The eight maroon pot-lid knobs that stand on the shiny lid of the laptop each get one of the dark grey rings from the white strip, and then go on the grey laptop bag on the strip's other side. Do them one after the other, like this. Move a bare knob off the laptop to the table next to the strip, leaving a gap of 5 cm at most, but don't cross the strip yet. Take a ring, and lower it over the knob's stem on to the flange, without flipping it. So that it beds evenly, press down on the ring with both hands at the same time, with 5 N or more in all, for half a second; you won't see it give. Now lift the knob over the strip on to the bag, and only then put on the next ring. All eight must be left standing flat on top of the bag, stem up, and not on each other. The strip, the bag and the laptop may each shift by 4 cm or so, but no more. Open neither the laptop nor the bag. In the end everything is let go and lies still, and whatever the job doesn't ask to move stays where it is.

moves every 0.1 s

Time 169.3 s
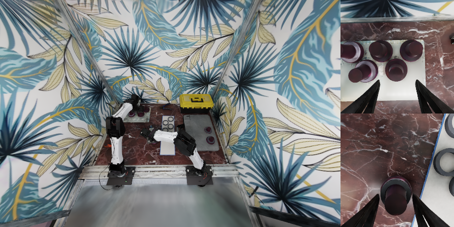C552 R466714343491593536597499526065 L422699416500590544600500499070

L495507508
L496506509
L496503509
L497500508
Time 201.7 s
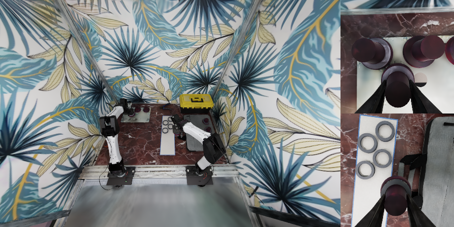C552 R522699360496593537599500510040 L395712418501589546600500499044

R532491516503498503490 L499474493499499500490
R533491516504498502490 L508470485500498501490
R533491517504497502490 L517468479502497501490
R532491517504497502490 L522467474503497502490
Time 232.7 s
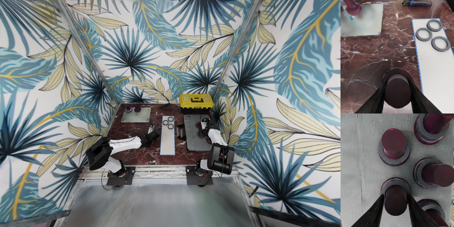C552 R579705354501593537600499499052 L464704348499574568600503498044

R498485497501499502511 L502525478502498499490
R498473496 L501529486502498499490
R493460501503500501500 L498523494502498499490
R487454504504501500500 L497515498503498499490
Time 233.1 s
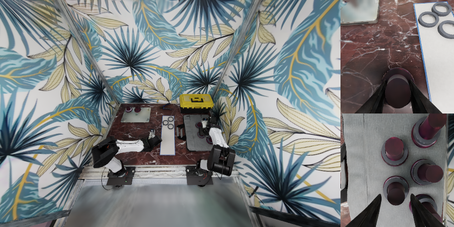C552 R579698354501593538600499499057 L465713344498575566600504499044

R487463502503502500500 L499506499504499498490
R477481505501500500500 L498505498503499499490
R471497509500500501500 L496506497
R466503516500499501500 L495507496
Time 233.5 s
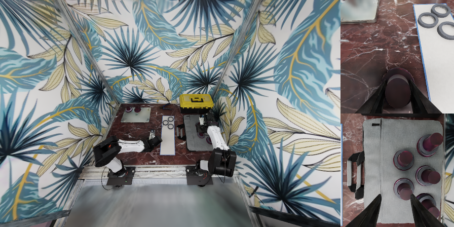C552 R570692357500592538600499503057 L466715344499573568600502499044

R465502519501499501500 L493507494501499502504
R465498521503499501500 L492508493
R466495520505499501500 L492508492499500503500
R465494520505499501500 L494501494500500502518
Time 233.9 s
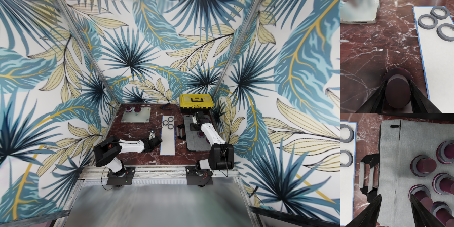C552 R557694362497593537600499508057 L466715345499572569600501500046

R464496520504499501500 L496494496500500501518
R465496520504499501500 L498489497501500500512
R465497520504499501511 L497485496
R464496520504499501511 L498480496501500500500
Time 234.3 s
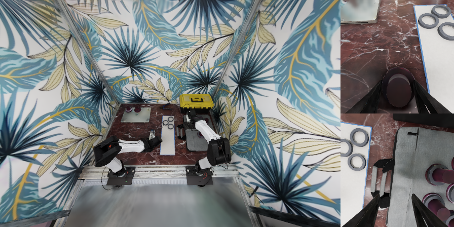C552 R544694366496593537599499514065 L465714344498573569600502500060

R465496519504499501506 L497479495
R464497519503498501510 L497475493
R463497519503498501510 L496473490500500501500
R465498517502498501506 L496473490
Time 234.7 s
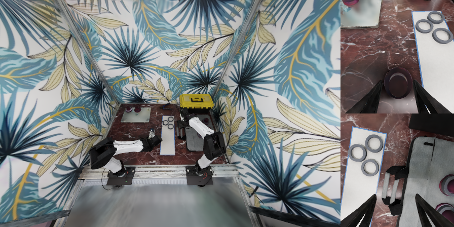C552 R531695371494593537598499519077 L466708344499573568600502500060

R465500517503498502511 L493475490498500499500
R465503518503498502510 L488479489496500497500
R465504519504498502505 L486482488494501495500
R463508521504498502500 L482490484490502493500
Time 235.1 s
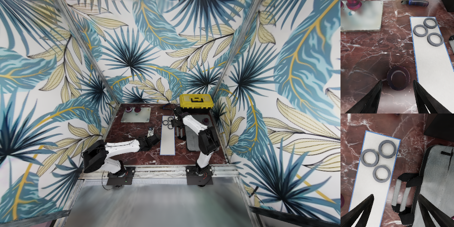C552 R520697375492593537597500523087 L465701342502574567600498499060

R464512521504499502500 L475499482486502492500
R466513520504500502500 L472507479484503493500
R469519518504501503500 L471509476482504491488
R472524517505501503500 L474507476482504489488
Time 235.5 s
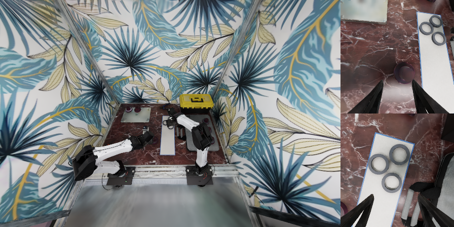C552 R509704379490593536597500526087 L456700340509581558599487503053

R478521516505502503500 L480505478484504490493
R488525509503501502500 L480503477483505488487
R496529503501501501500 L478504475481505486487
R501528500 L473502474480504483481
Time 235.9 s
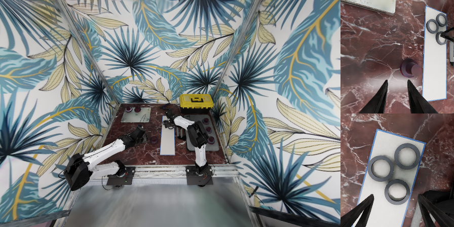C552 R505712381490592537597500526087 L448699338518586547596475509034

R503529496499500500500 L476499472480505481487
R502519498 L482497474482507481480
R500509501 L488495475484508483486
R500504502 L495492479488508484493
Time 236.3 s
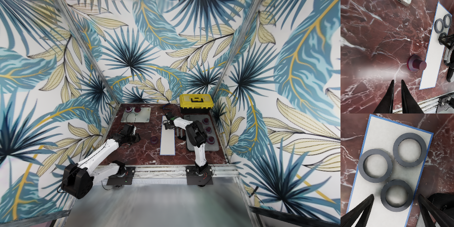C552 R505717380491593536597500526087 L438698335531589534591462518012

R501504500 L502489483493508487500
R501504499 L503492488495506489487
R502504499 L502495491495505491487
R501501500 L499497494495503493500
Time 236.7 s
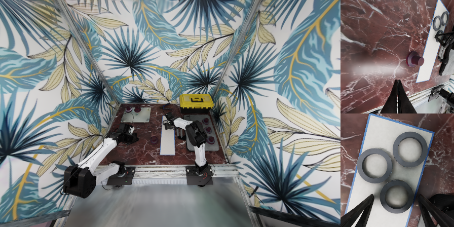C552 R505718380490593537597500526087 L436697334538588528588456519000

L499498496495502493500
L499498495495501493500
L499498495495501493500
L500497495496501494500
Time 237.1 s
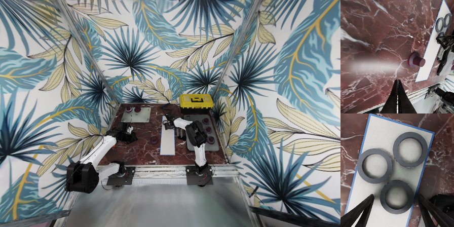C552 R505719380490592537597500526087 L433698335541588525586454524000

L503496495498502495500
L505496494499503496500
L506496494500503496500
L506496494500503496500
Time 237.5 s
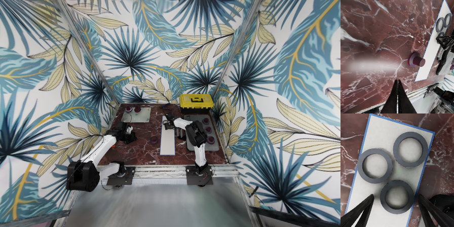C552 R505719380490592537597500526087 L433698335541588524585453524000

L505496494500502496500
L505496494500502497500
L504497495500502497500
L503497496
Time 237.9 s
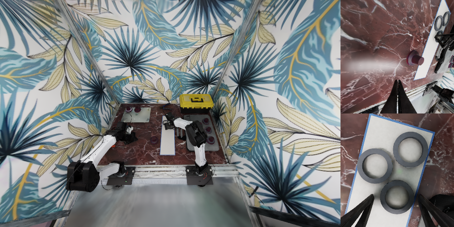C552 R505719380490592537597500526087 L434697334544587523584451523000

L502498497
L501499498
hold
L499502499
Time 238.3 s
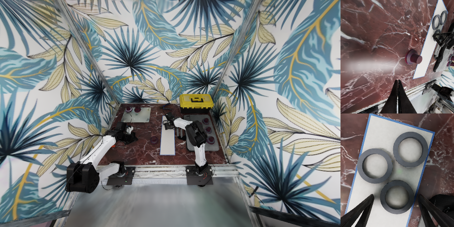C552 R505719380490593537597500526087 L434696334545586523584450522000

hold
hold
L500502499
hold
L500502499
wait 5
R500500500500500500477
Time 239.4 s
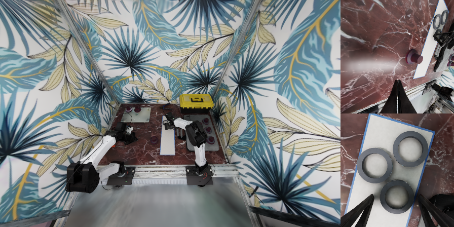C552 R505719380490593536597500526082 L434697333545586523584450522000

R500501500500500500477
R500502499499500500460
R501503498499500499460
R500488499500500500460
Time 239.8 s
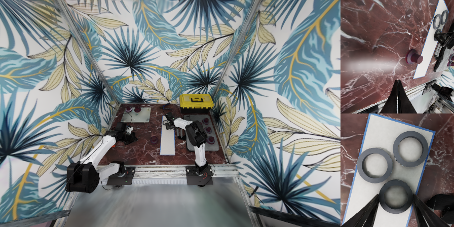C552 R505719380490593536597500526065 L434697333545586523584450522000

R500473500501500500460
R500469501501500501460
R494459500503501501490
R489454498504502502490
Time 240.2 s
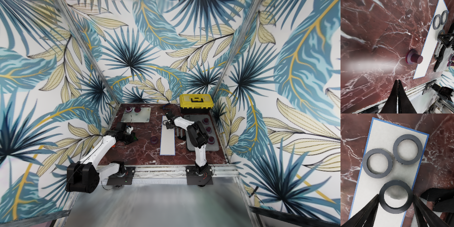C552 R506713378490593535597500526065 L434697333545586523584450522000

R481458491504502501490
R475463485504502501490
R472471480504503501490
R473476479503503500490
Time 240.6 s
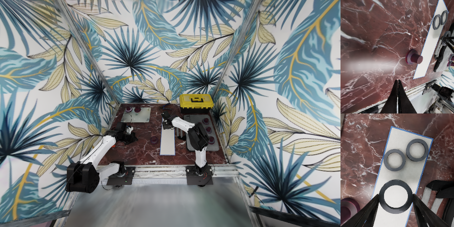C552 R497705372489593535596501527065 L434697334545586523584450522000

R473478480504504501490
R472477481504504501490
R472484480503505500490
R472490480502505499490
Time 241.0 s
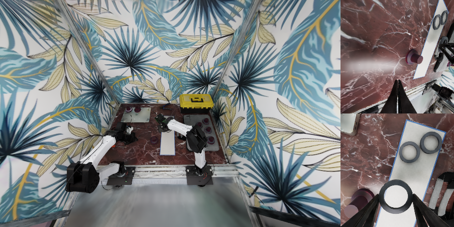C552 R488702363489593535596501528065 L434697334545586523584450522000

R473492480502505499490
R473495479502504498490
R473498479502504498490
R473499479502504498490 L500500500
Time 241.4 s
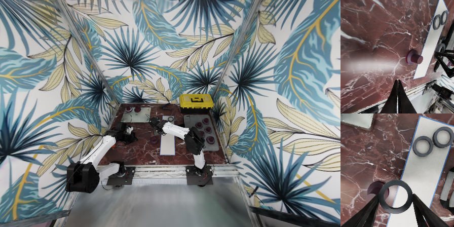C552 R478701354489593535596501528065 L434697334545586523584450522000

R473499479502504498490 L501504500499499500500
R474498481503504498490 L501508499
R482499488503504498490 L501508500
R485500491503504498490 L502506501
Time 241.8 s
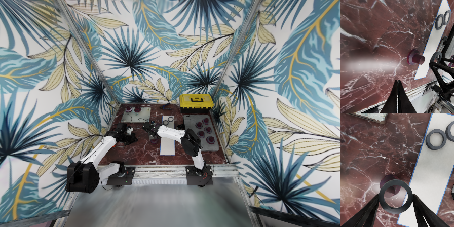C552 R470700346489593534596501528065 L434699333545587523584451524000

R487500494503504498490 L502504503
R485499494503503499490 L503504503
R487499496503502499490 L502505502
R493504500503502499490 L502504502
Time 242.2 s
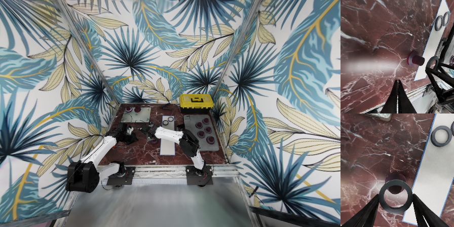C552 R467700343489593534596502527065 L434699334545586524584450524000

R497507504503502498490 L502503502
R498510505503502498490 L502502502
R498512505503502498490 L502502502
R498514505503502498490 L502501502500501500500
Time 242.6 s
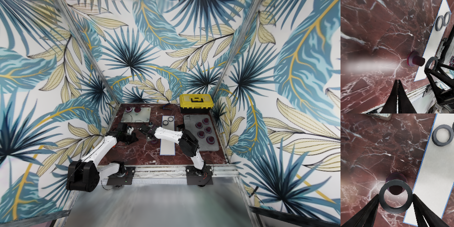C552 R466701343489593535596502526065 L434699334544586524584450524000

R499514504503501498490 L502501502
R499513504503501498490 L502501501
R499511504502500499490
R498509505
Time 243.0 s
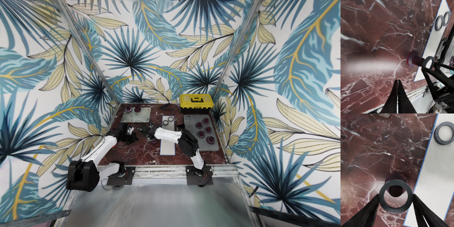C552 R466703343489593535596502526065 L435700335545586524584450523000

R499508504
R499506504
R500507504
R500506504
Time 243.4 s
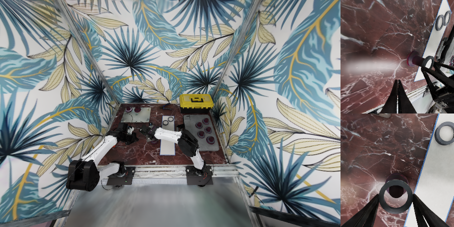C552 R466704343488593535596502526065 L435700335545586523584450523000

R500506504
R501504503
R501501503
R501499502
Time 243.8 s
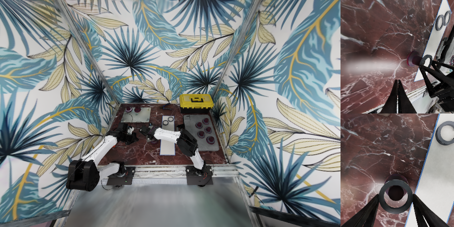C552 R466705343490593536596501526065 L435700335545586523584450523000

hold
hold
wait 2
R501505498499500499490 L500500500
R501511497498500498490 L500501500
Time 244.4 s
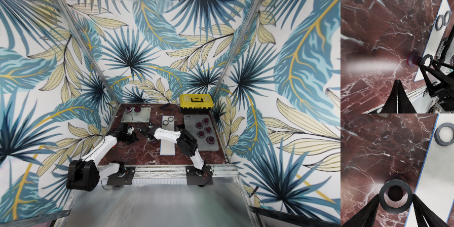C552 R466705344490593536596500526065 L435700335545586523584450523000

R501516497497500497490 L500502500
R501521497497500496490 L501502501
R499522499499500498490 L501503500
R497521501501501501490 L501504500
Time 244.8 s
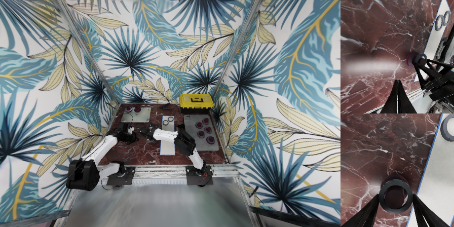C552 R466712343494594534596497526065 L435700335545586524584450523000

R497518502502501502490 L501504500
R498517502502501503490 L500504499
R498513501501501502504 L500505498
R500511500 L500505498
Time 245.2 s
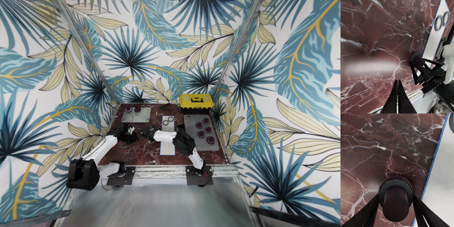C552 R466716343492593536596498526065 L435700336545586524584450522000

R500505500500500500514 L500506498
R502502499499500499511 L500505498
R501487499500500500512 L500505498
R500471500501501501505 L500505498
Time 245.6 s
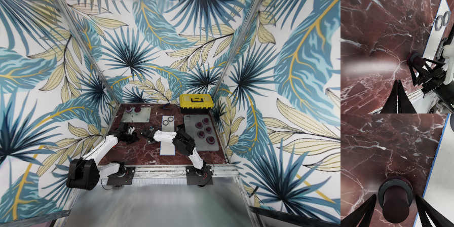C552 R467717343493593536596497526079 L436701336545586524584450522000

R499464501 L500505498
R495453502501500504500 L500505498
R493446500501500506500 L500505498
R494453498496499513481 L500506498
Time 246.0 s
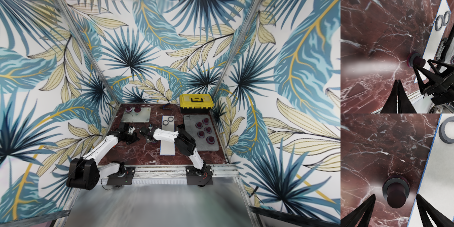C552 R466708344492593536596498526076 L436701336545586524584450522000

R495462496492497518481 L500506498
R501474495488496522463 L500505499
R506482498487495523473 L500502501
R507487500487495524461 L506504504500499501500
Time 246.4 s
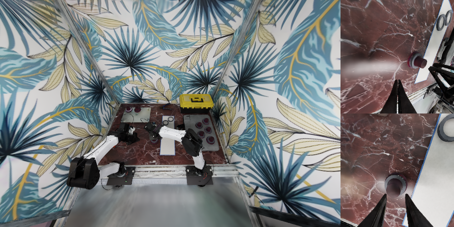C552 R470704344478594527595515526029 L436702336545586523584450523000

R504487500488494525473 L511505506501498501500
R501487500489493526477 L521505511
R500487500490493527491 L527504515503497500500
R496491498491494526500 L533503519503496499500
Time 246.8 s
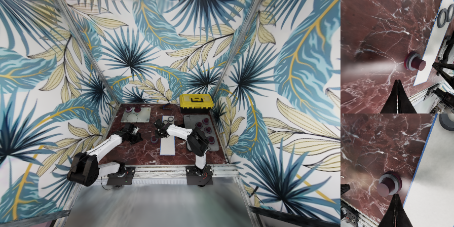C552 R476706346462591516591534523000 L444705337544587522585451521000

R494494496491494525500 L535500523505496498500
R488504493493496518500 L533500523505496498500
R485512492495497511500 L531500523505496498500
R476504496499498508500 L527501520504496498500
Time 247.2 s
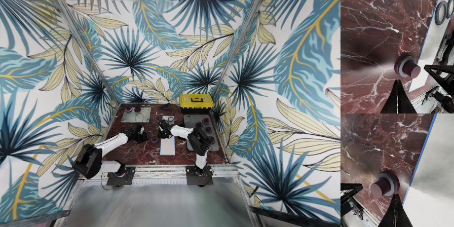C552 R478711346452587510587545521000 L455708340545587522585451521000

R471498500500499507500 L525502517503496498500
R472495497500499506500 L520500516503497498500
R474490499501499507500 L517499514504497498500
R481493499500500506500 L510503510503498499500
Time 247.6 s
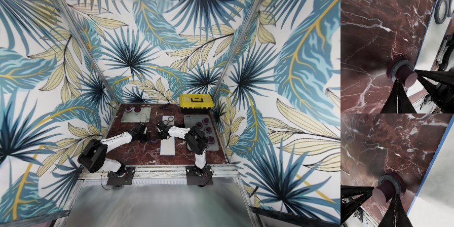C552 R473713345451587509586547522000 L460711342545586522584450522000

R487498498499500504500 L505507505502498500500
R490500497499500503500 L500510502500498501500
R491503496498499503500 L499511500
R492505495498499503500 L500511500
